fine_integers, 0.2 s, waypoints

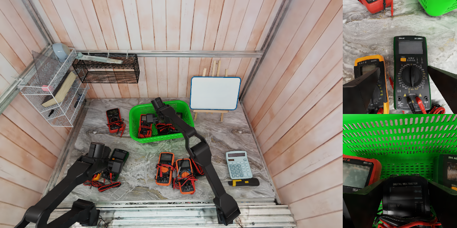R 533 2 49, 52 17 -84, 16 -98 -10, 60. L 246 258 71, 52 -5 -85, -22 -97 -7, 85. Camera -116 -59 907, 63 -1 -78, -1 -100 0
53322,189,4920,-28772,-1891,-8233,5979,24594,25819,7102,-29908,3602,-8572,8547

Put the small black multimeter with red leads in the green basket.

53325,243,4467,-28795,-1871,-8120,1958,24488,25465,7096,-29920,3729,-8561,8600
